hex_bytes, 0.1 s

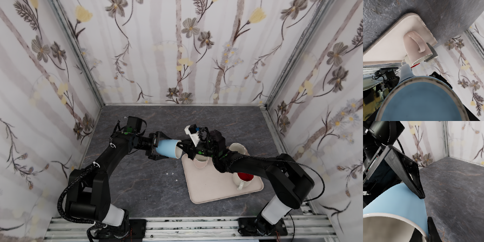R 3 711 445, -91 21 35, 40 28 87, 8. L -51 712 425, 87 48 11, 16 -48 87, 79. Camera 900, 2 77 64, 100 -2 0

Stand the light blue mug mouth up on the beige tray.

800800800800800800FFF80080080080080080099E
